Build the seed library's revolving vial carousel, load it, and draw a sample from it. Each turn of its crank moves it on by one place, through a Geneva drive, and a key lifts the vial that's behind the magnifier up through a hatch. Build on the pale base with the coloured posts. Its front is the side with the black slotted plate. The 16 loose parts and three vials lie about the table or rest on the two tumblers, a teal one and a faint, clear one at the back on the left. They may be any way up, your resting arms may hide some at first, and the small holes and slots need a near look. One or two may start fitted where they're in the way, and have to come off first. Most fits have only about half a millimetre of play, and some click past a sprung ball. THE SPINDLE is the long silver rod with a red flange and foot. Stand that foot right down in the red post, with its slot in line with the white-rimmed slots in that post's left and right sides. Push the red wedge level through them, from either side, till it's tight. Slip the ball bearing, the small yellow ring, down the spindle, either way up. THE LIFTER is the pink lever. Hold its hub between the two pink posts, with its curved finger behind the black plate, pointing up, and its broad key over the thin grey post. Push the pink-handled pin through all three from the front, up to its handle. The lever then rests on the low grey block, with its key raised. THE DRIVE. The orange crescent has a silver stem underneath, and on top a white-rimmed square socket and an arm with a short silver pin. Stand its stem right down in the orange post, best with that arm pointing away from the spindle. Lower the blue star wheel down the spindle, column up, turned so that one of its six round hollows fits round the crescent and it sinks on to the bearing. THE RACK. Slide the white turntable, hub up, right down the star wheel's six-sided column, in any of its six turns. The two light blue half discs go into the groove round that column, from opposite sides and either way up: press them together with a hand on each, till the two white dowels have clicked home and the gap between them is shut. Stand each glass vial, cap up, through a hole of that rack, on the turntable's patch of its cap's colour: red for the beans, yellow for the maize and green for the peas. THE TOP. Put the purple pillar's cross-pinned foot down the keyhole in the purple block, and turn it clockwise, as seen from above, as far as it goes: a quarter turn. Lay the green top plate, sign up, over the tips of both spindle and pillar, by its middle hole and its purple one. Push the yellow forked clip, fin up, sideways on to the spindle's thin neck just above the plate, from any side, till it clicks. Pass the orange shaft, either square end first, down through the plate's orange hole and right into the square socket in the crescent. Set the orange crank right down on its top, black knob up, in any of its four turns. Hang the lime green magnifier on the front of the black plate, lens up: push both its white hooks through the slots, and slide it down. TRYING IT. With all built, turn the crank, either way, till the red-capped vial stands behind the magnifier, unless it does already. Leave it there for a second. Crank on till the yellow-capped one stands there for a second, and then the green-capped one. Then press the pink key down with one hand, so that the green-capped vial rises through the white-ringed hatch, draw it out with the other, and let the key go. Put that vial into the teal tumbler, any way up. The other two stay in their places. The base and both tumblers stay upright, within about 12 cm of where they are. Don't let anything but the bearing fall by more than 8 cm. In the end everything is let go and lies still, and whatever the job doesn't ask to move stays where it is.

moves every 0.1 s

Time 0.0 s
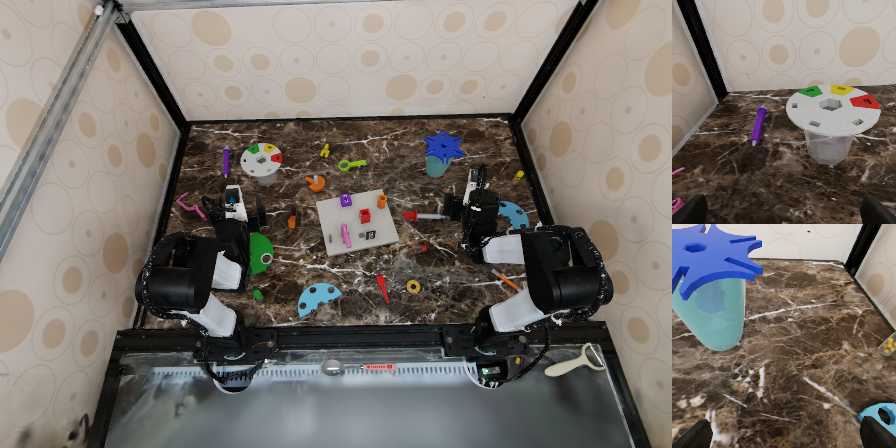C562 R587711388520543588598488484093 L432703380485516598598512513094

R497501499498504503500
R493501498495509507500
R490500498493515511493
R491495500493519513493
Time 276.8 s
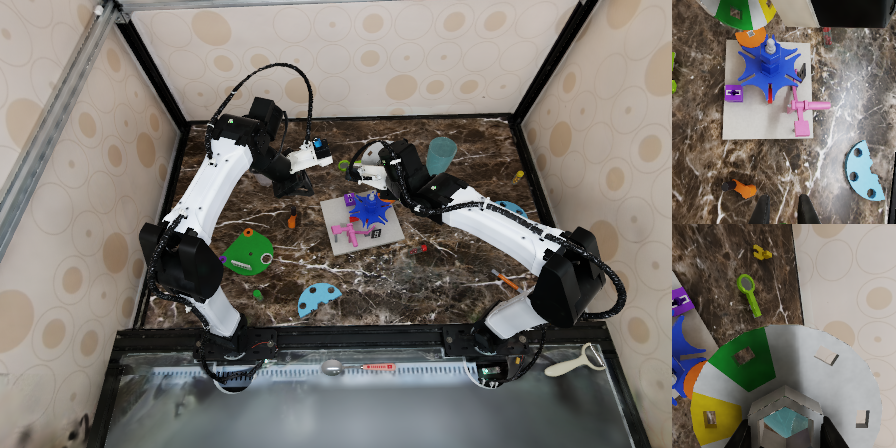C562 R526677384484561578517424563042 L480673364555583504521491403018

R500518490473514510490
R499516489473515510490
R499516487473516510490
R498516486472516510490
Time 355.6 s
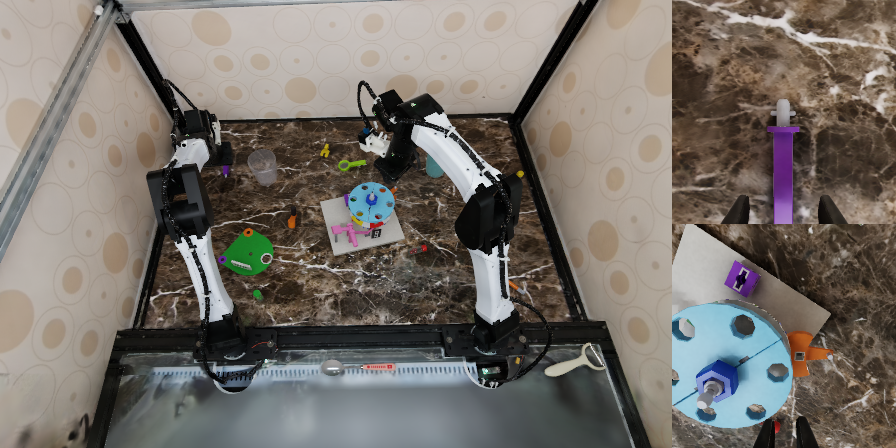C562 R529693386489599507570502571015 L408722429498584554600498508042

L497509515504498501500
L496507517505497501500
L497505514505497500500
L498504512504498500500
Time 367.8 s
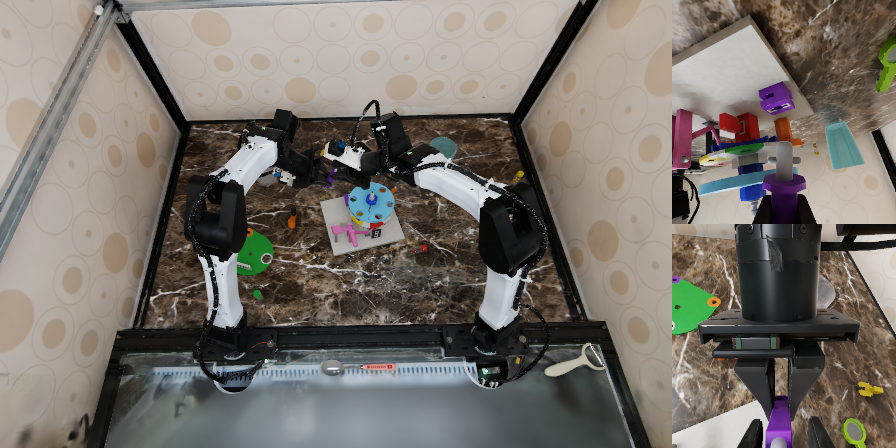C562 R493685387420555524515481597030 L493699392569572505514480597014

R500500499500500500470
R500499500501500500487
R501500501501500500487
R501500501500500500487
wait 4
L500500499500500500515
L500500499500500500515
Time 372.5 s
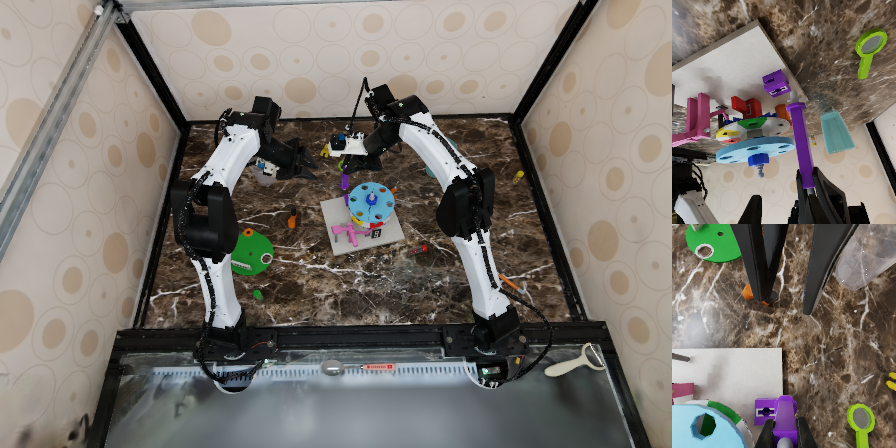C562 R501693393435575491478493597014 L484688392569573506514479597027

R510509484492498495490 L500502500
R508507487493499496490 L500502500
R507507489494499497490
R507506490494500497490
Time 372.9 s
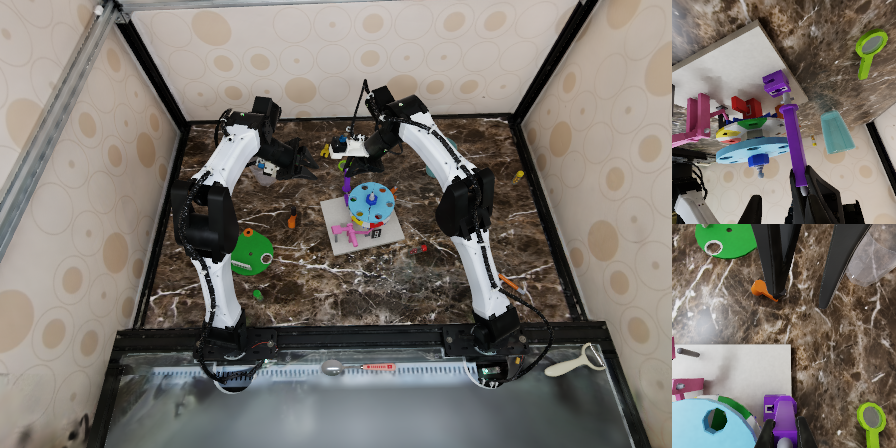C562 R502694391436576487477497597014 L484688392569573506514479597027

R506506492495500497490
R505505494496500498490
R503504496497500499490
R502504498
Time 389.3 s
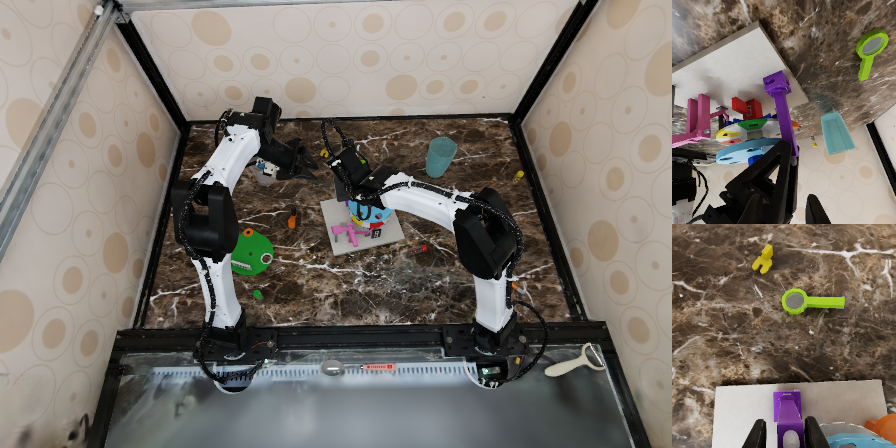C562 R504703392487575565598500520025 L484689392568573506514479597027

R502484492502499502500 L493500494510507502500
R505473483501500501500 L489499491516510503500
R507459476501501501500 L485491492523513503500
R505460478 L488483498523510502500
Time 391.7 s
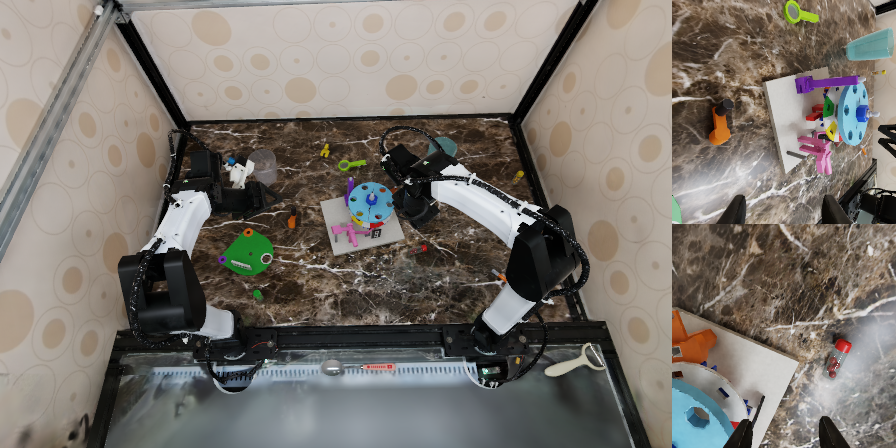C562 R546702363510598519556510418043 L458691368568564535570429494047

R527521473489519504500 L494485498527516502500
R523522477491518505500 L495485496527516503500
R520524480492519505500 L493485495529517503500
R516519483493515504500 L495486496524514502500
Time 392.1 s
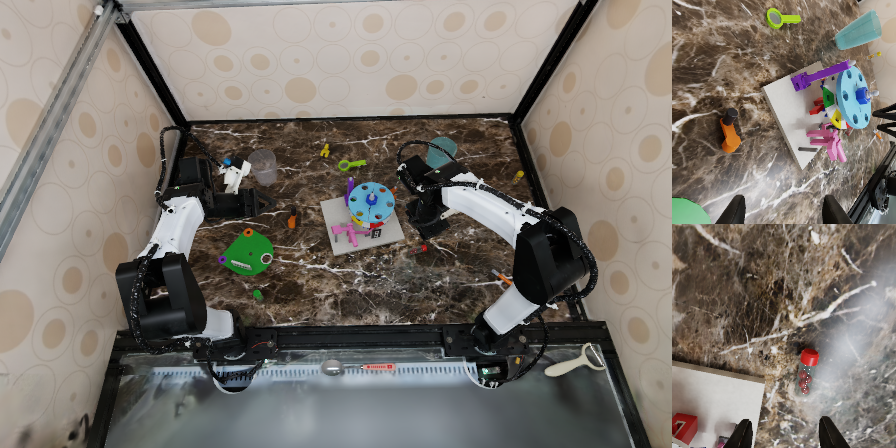C562 R552710358508599510542506409043 L455691366571560537570433474047

R513515485494513503505 L494486494525514502500
R510512487495511503505 L494487492526516502500
R509508487495509502500 L491487488528517503505
R508503488496506501500 L491487487530518503505
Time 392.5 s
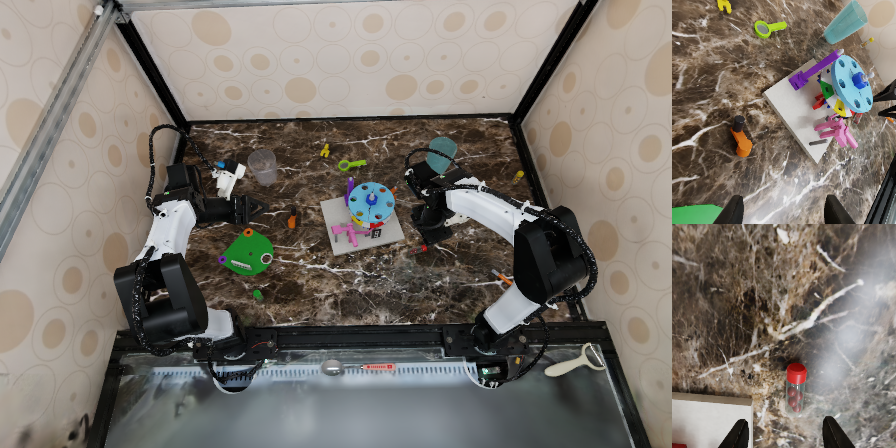C562 R556716356506600505531503405047 L450690364573555540568444452051

R505498490497504500500 L493487486530519504505
R505497490497502499500 L493488486530520503500
R506497489496502499500 L493488486530520503500
R506497488496502499500 L492489486530520503500
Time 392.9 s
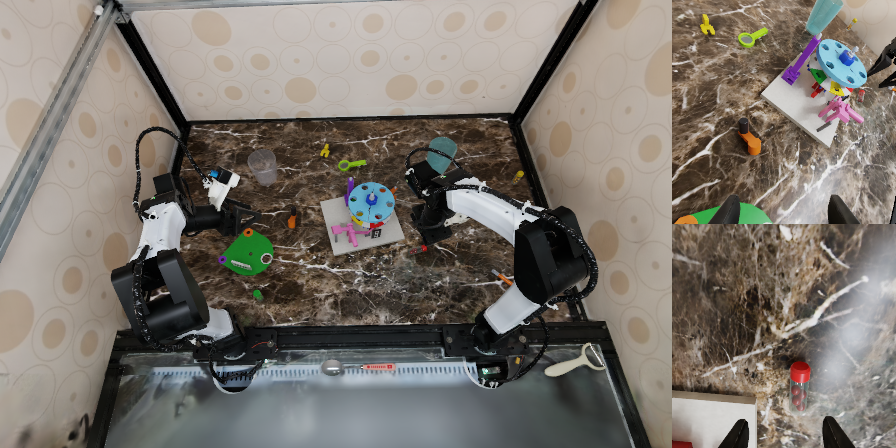C562 R555715357504600506530504405047 L445691359577549540561460431054

R506498488496502498500 L492487488529519503500
R505499490496501498500 L493485491529517502500
R504500493497501499500 L496484493525514501500
R502501496 L498486493522512500505
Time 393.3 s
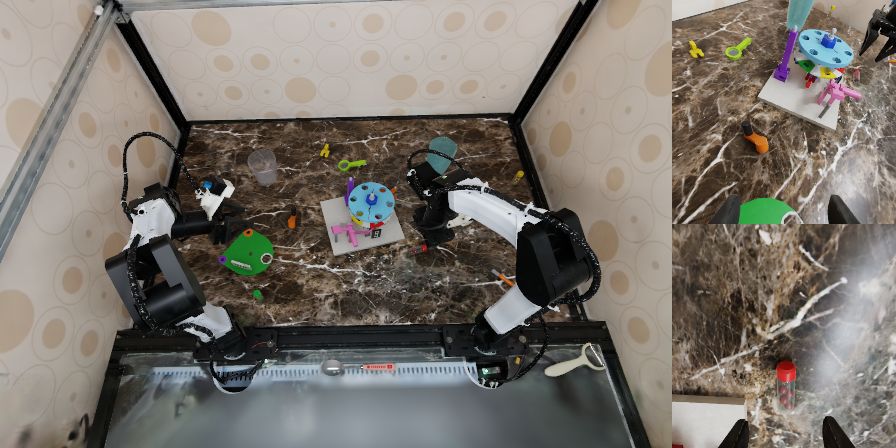C562 R557715354506600503529501404047 L441691356581545537550479416055

R501501498 L498486494520511500505
L496486495519510500500
L497487497515507499500
L498487498513506498500
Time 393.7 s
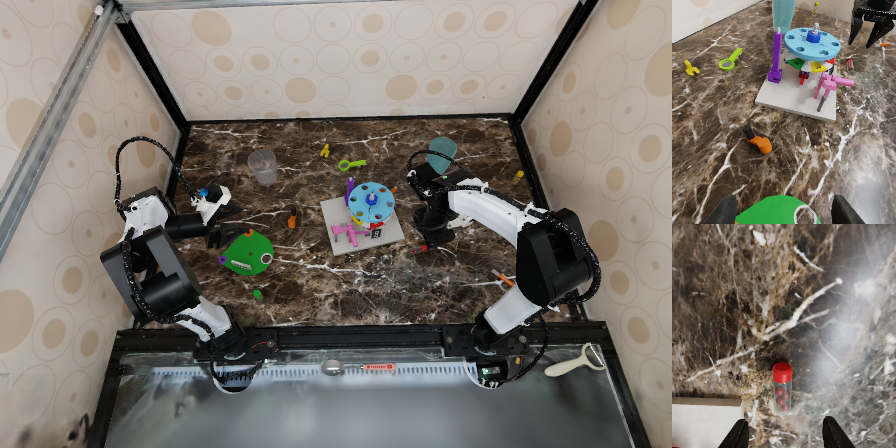C562 R557715354506600502528500404047 L439691355583542535542491410058

L499487498512505498500
L499487500509503497500
L500488500507501497500
L501488501505500497500
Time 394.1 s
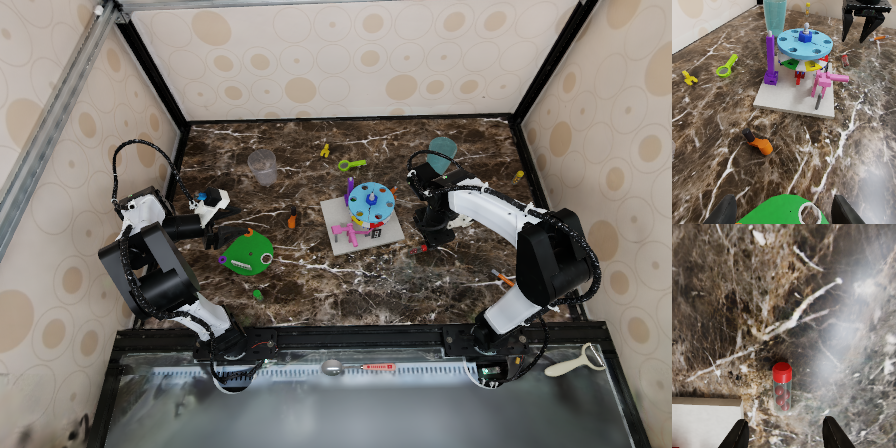C562 R557715354506600502528500404047 L439691354585541534538497408058

L501489502504499496500
L501489503503499496500
L501489503503499496500
L501490503502499497500
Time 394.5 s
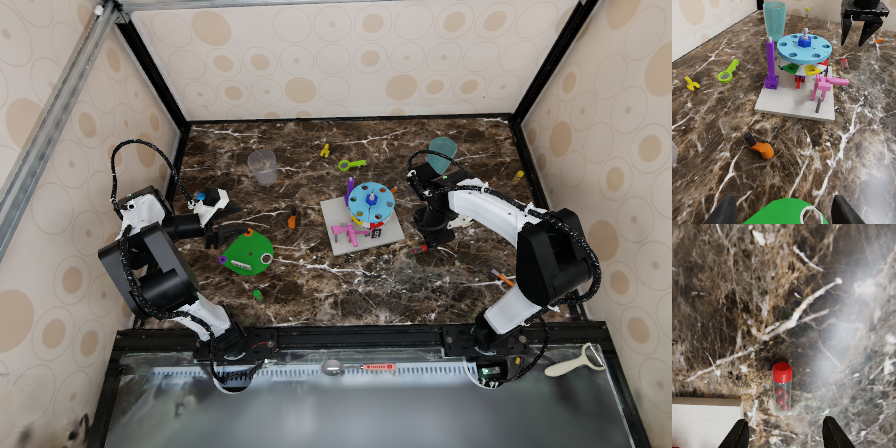C562 R557715354506600502528500404047 L439689354585539535538499408058

L500494502501499498500
L500497501
hold
hold
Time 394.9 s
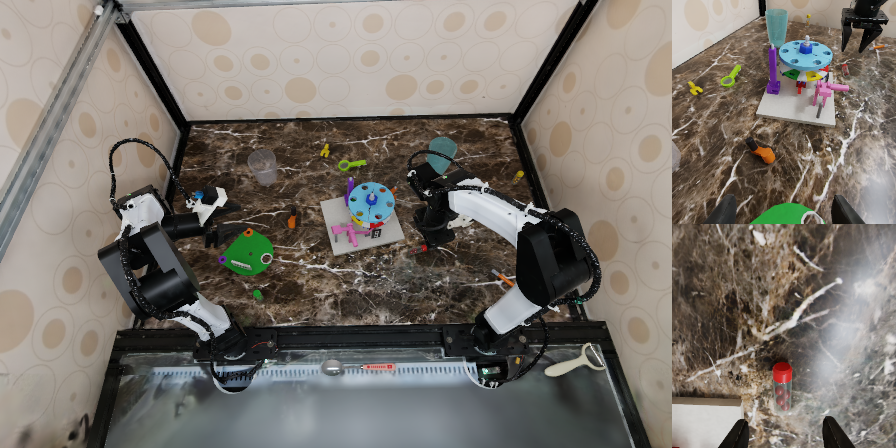C562 R557715354506600502528500404047 L439688354586537536539498408058

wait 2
R501505501499499505500
R503510502497499511500
R504516503495498517500
R501518504494497522500
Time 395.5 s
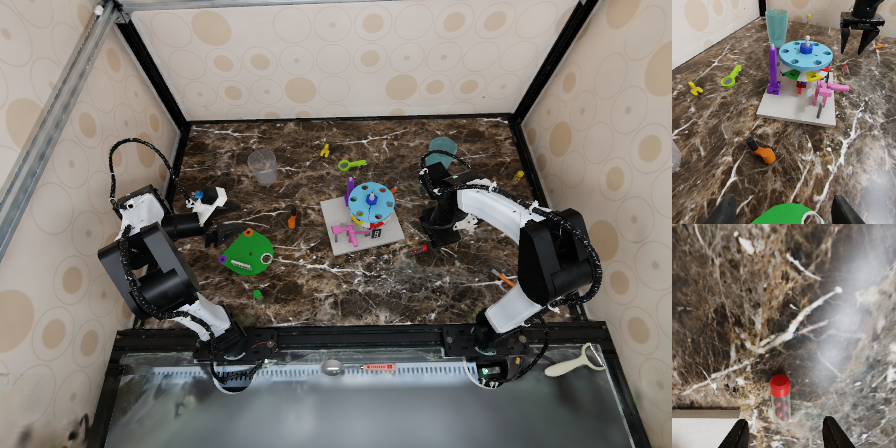C562 R560718354496600499525500403047 L439688355586537536539499408058

R496520504495495523500
R493521503495494522500
R490518501496493516500
R489517500498494510500
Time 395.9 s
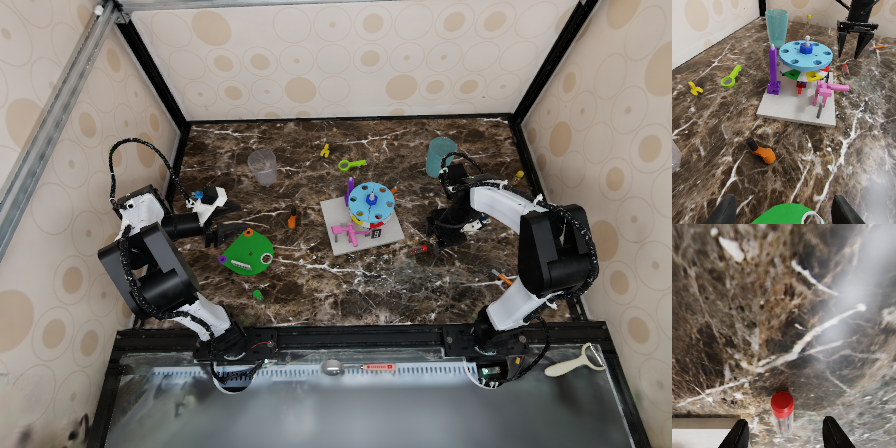C562 R561723355478597495525500403047 L439688355586537536539499408058

R489515500499495506500
R491516500499496503500
R492516500498497502500
R494514499498497502500
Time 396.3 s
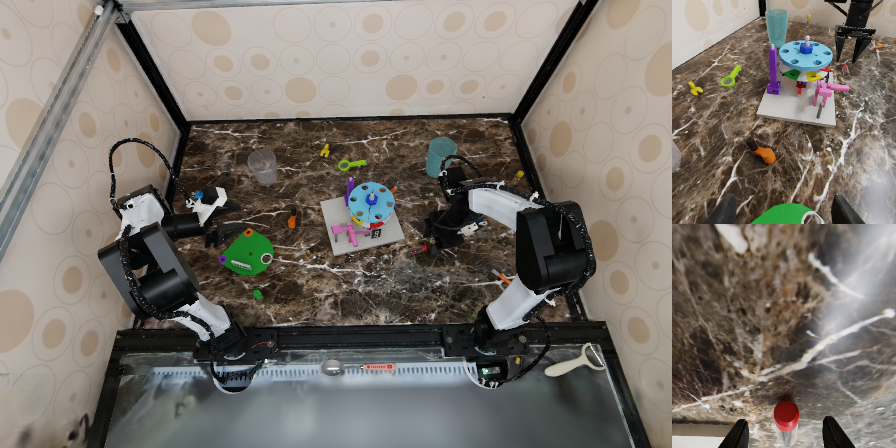C562 R560726355475597495526502404047 L439688355586537536539499408058

R493513498498497501500
R493514497498497501500
R493514497498497501500
R495512497
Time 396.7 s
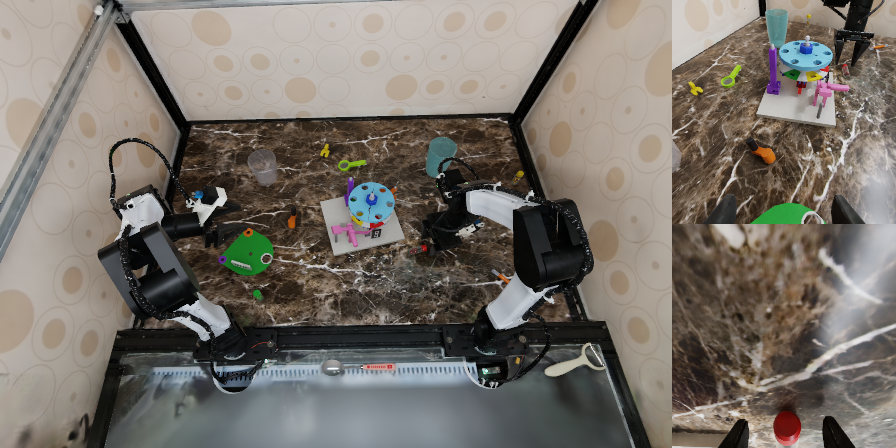C562 R559728355475597495527502404047 L439688355586537536539499408058

R495509498
R496507498
R496507497
R496507497
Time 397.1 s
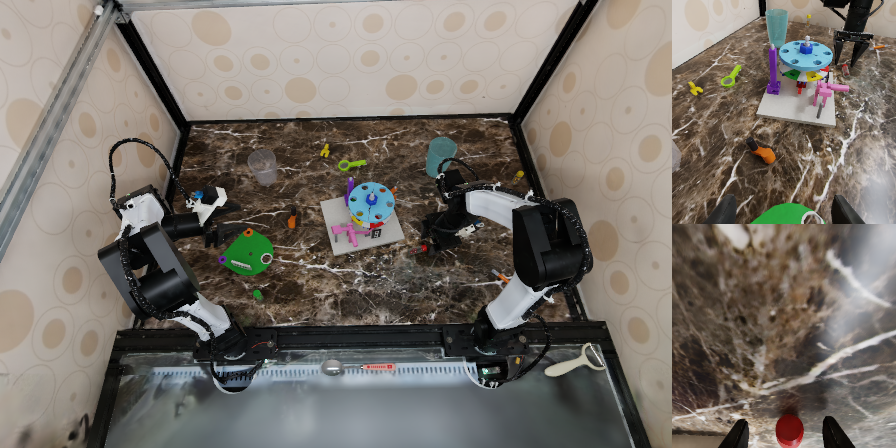C562 R559729356475597495527502404047 L439688355586537536539498408058

R496507496497498500500
R497506497
R498503499
R499501500
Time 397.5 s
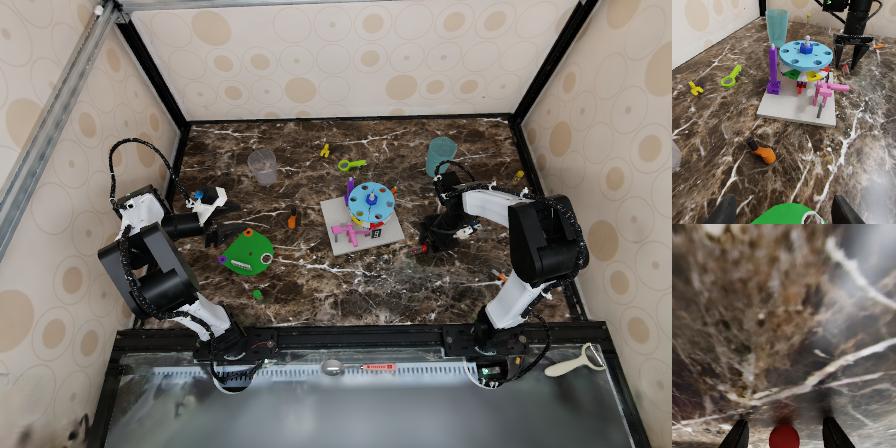C562 R558731355475596492529500404047 L439688355586537536539499408058

hold
hold
R500499500501500500460
R500500500501500500460
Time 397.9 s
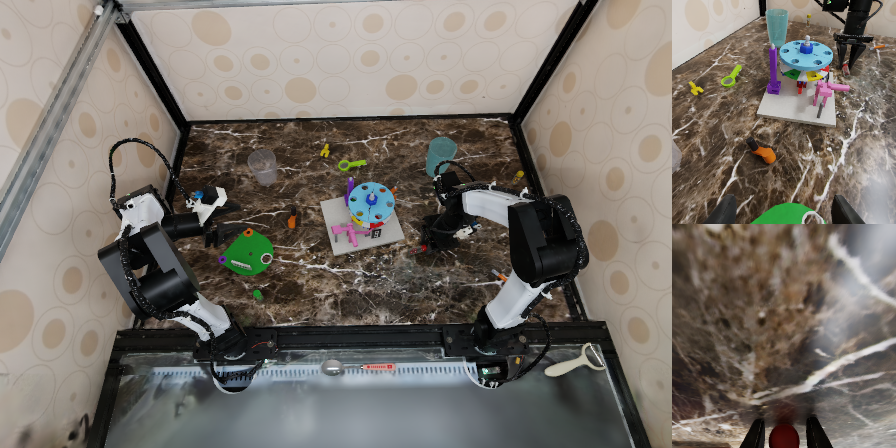C562 R558731355475596492529500404022 L439688355586537536539499408058

R500500501500500500473
R500500500500500500484
R500499500500500500484
R500500500500500500484
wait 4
R500486500
R499473500
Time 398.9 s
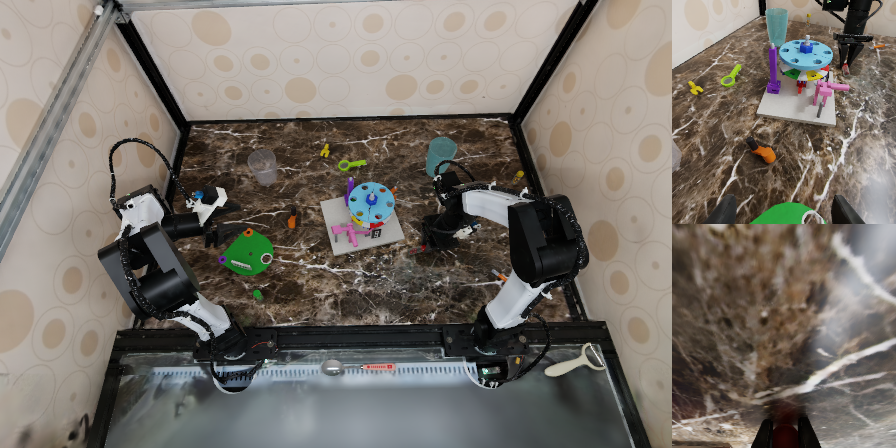C562 R558730354475596492529499404017 L439688355586538536539499408058

R495466502505497496490
R491462506512494492490
R488465506516491488490
R490469508517492485490
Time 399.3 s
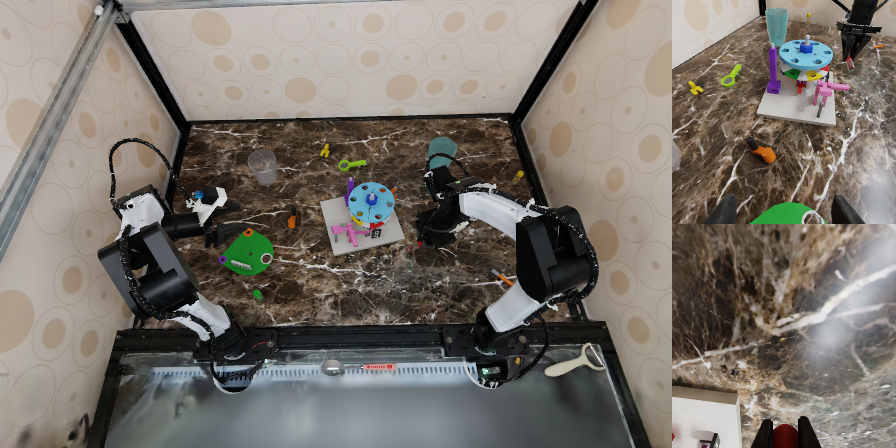C562 R553721354481598499539507408017 L439688355586538536539499408058

R492471512519493483490
R493471515520493483490
R494470516522494483490
R494468517523494483490
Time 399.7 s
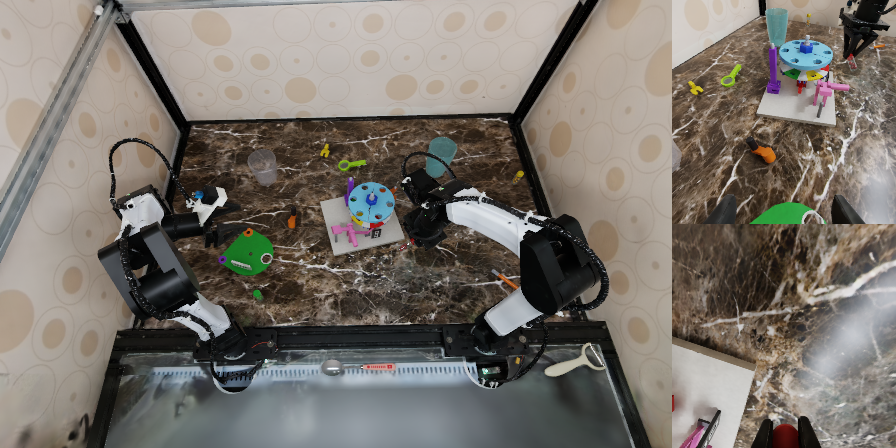C562 R548717354493599511552513415017 L439688355586538536539499408058

R494467518524494483490
R494465519524494484490
R494464521525494484490
R493463521526493484490
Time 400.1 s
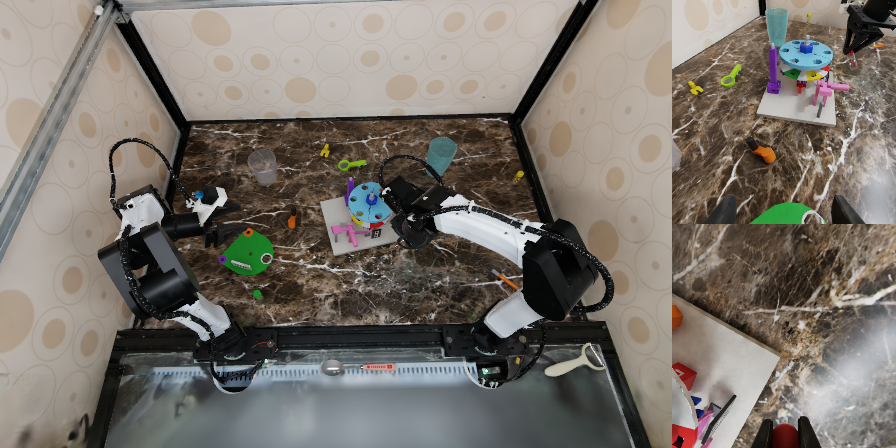C562 R542710356507595530566518427017 L439688355586538536539499408058

R493461520526493484490
R493461520526493484490
R492460521527492484490
R492460521527492484490
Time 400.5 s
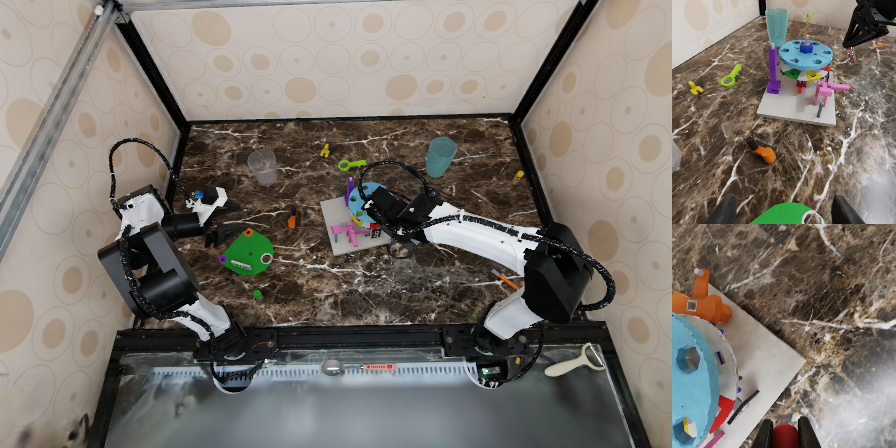C562 R538703358515586549577521440017 L439688355586538536539499408058

R491461521527491484490
R489460522527491484490
R487459523527491484490
R486459523528491485490
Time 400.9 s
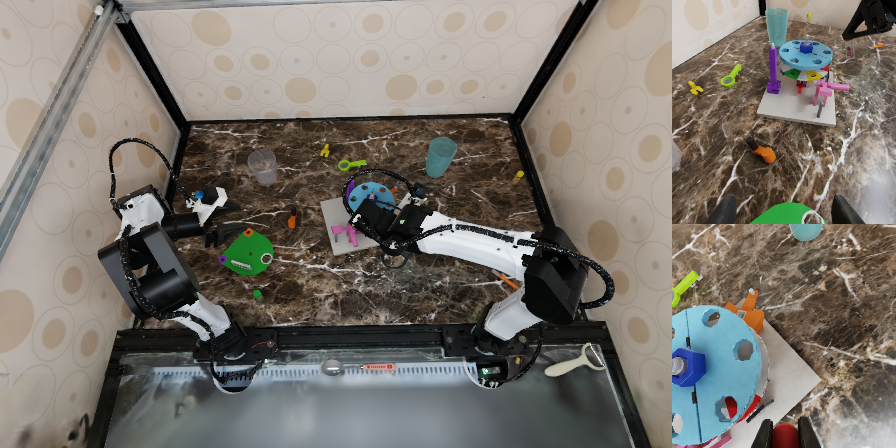C562 R533697360519572567588518456017 L439688355586538536539499408058

R485458522528491485490
R485458521528491485490
R486459519528491484490
R487461518528491484490
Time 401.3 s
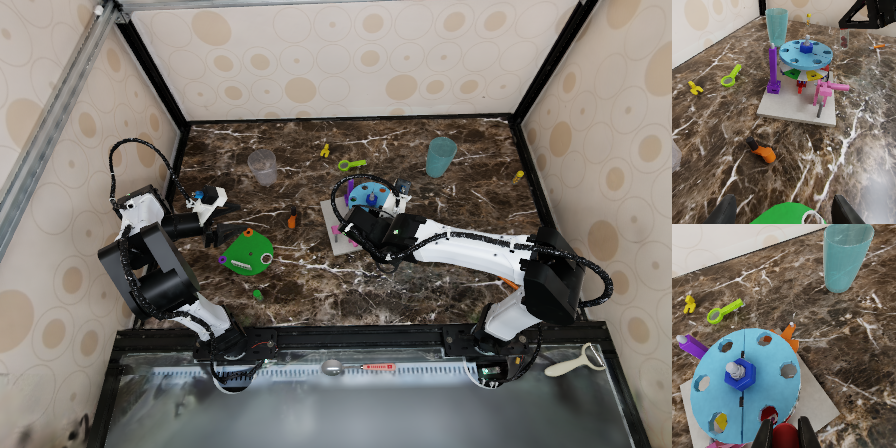C562 R527689363517554582595512473017 L439688355586538536539499408058

R489466515527492484490
R489465514527492485490
R491473512523495491490
R493478511519499497490
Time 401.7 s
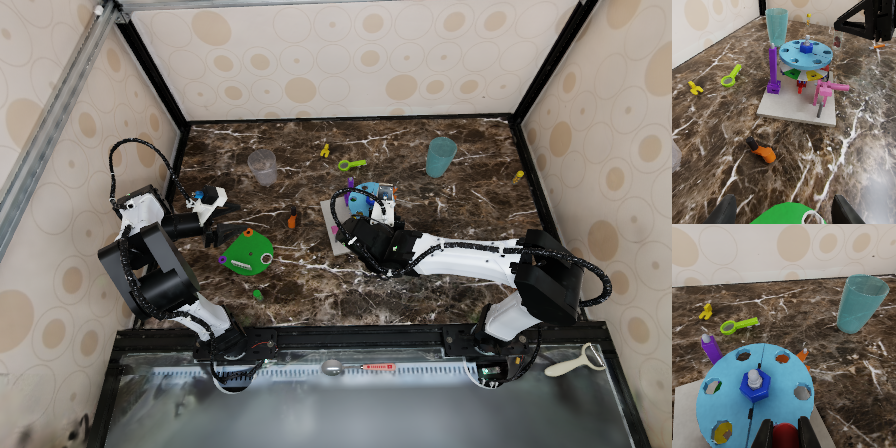C562 R524689365513538592599497487017 L439688355586538536539499408058

R495481509516502502490
R497484508513503504490
R499490506510504504490
R501494505508504504490
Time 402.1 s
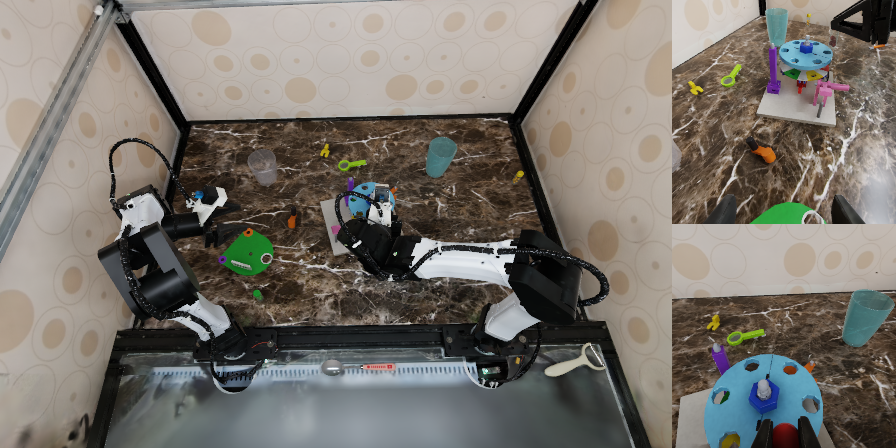C562 R522688366511532594599497489017 L439688355586538536539499408058

R502495504507504504490
R503497503507504504490
R503497503506505504490
R503495503506505504490
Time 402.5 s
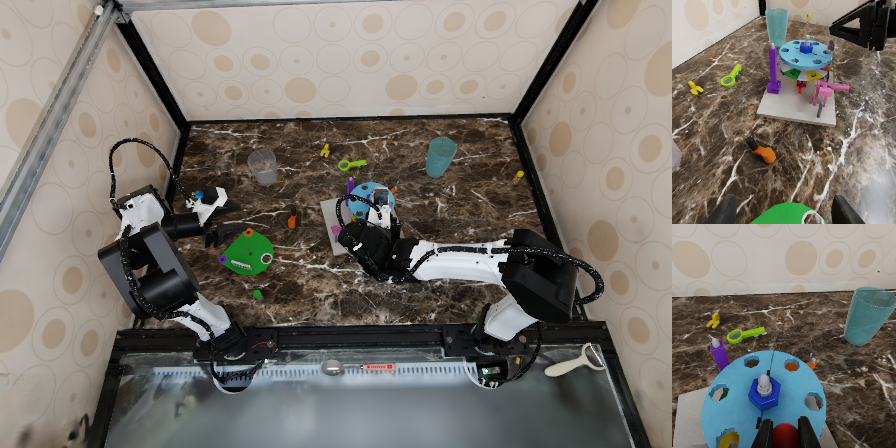C562 R522690367511531594599497490017 L439688355586538536539499408058

R503492503506505504490
R503489503506505504490
R504489503506505504490
R504490503506505504490
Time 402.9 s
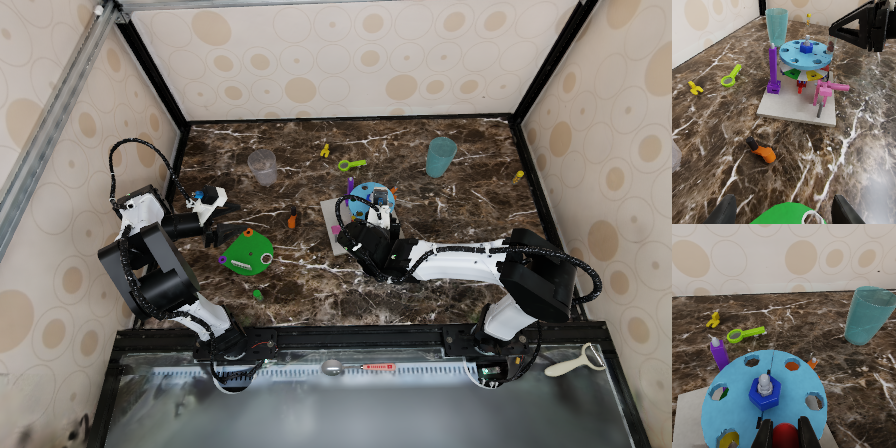C562 R522691367511531595599497489017 L439688355586538536539499408058

R504490503506505504490
R503491502505504504490
R503494502504503503490
R502497501502502502490
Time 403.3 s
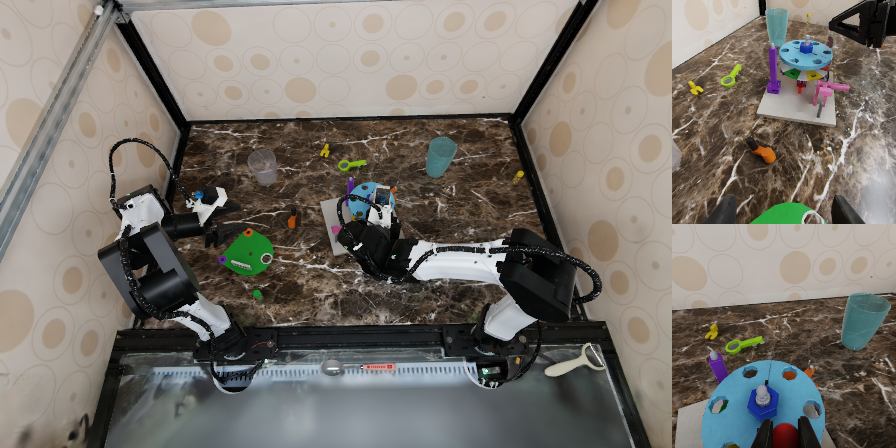C562 R522688367514526595599501486017 L439688355586538536539499408058

hold
hold
hold
hold
